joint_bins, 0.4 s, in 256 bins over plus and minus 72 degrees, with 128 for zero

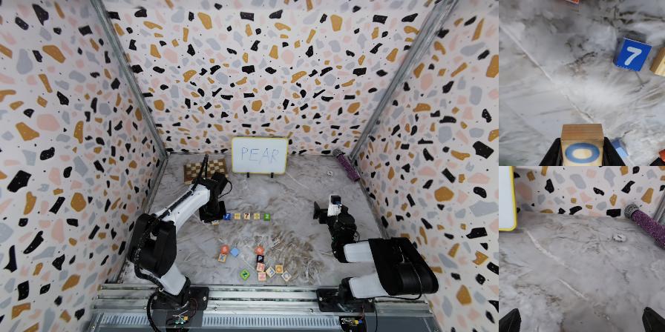R joints 4 86 11 60 4 -3, 356 -296 99, 97 -2 -25, 0 -100 8, 94. L joints -21 95 71 -67 0 -36, 270 202 96, -1 -1 -100, 26 -97 0, 28. Camera -106 64 883, 66 -1 -75, 1 -100 2

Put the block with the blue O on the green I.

128 128 128 128 128 128 255 140 153 163 119 128 152 46
